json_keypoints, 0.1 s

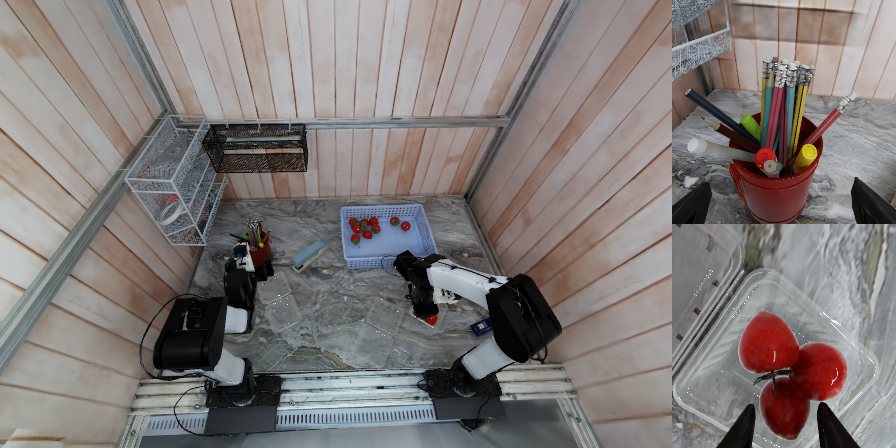R 205 -235 44, -5 -21 -98, -100 -5 6, 44. L 377 316 130, 98 6 -17, 7 -100 4, 94. Camera -125 51 900, 63 -2 -78, -3 -100 -1
{"right": {"points": [210.6, -209.4, 161.1, 236.7, -233.4, 42.1, 173.2, -236.5, 45.9]}, "left": {"points": [258.8, 308.0, 151.2, 380.7, 258.8, 132.3, 372.7, 372.4, 128.3]}}

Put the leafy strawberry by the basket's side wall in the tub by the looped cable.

{"right": {"points": [212.1, -209.0, 160.7, 242.2, -233.4, 41.8, 172.2, -236.9, 45.5]}, "left": {"points": [258.8, 308.0, 151.3, 380.8, 258.8, 132.5, 372.7, 372.4, 128.5]}}
